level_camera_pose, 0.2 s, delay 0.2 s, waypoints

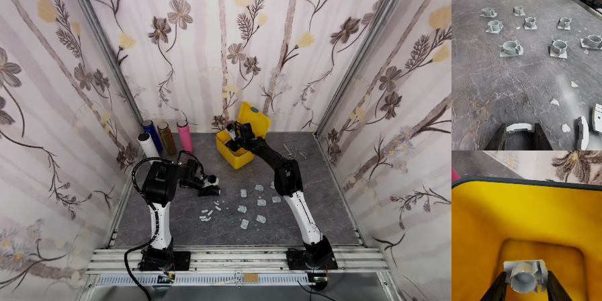R 30 822 732, -56 63 54, 71 2 71, 41. L -38 881 443, 88 46 -15, -17 0 -99, 28. Camera 897, 1 77 63, 100 -1 0
R508706433444563554571502571041 L491720361588546485483500401028

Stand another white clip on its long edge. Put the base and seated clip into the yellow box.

R506704435442560556571502571035 L490721362587548486484501401024
